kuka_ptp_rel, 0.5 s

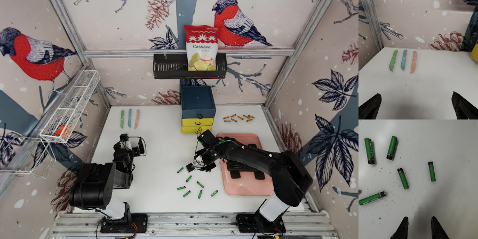R joints 41 96 63 -39 -17 -79, 242 -33 80, 2 43 -90, 84 48 25, 32. L joints 2 89 13 67 -2 -2, 371 318 120, 98 6 -18, 7 -100 2, 95. Camera -116 53 880, 64 1 -77, 0 -100 -1

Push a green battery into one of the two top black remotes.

R: PTP_REL {A1 4.30, A2 10.74, A3 10.46, A4 -8.19, A5 1.82, A6 -6.79}
R: GRIP(31.3)
